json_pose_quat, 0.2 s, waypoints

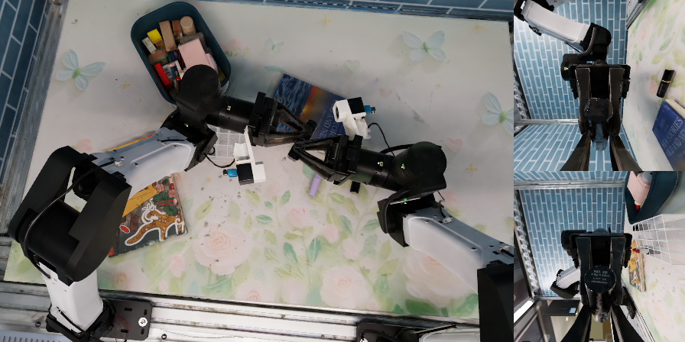R 327 -53 183, 18 98 1, 0 1 -100, 19. L 358 -56 183, -19 -98 0, 0 0 -100, 20. Camera 152 5 750, 23 2 -97, 9 -100 0
{"right": {"position": [0.327, -0.053, 0.183], "rotation": [0.707, -0.702, 0.063, -0.062], "gripper": 0.019}, "left": {"position": [0.358, -0.056, 0.183], "rotation": [0.068, -0.069, -0.704, 0.704], "gripper": 0.020}}

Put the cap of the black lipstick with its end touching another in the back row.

{"right": {"position": [0.299, -0.041, 0.184], "rotation": [0.708, -0.704, 0.043, -0.042], "gripper": 0.014}, "left": {"position": [0.391, -0.061, 0.186], "rotation": [0.033, -0.040, -0.705, 0.708], "gripper": 0.015}}
